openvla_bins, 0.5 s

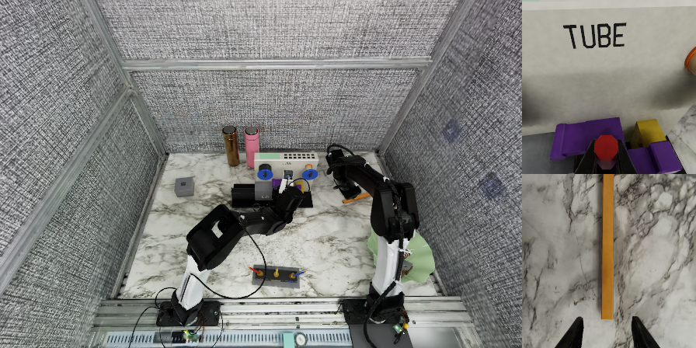R 383 79 975, 48 42 77, 31 74 -59, 41. L 104 44 932, 13 -54 83, 99 10 -9, 16. Camera 887, -1 -63 -78

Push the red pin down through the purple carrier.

128 128 128 128 128 128 116 129 132 134 128 117 114 0
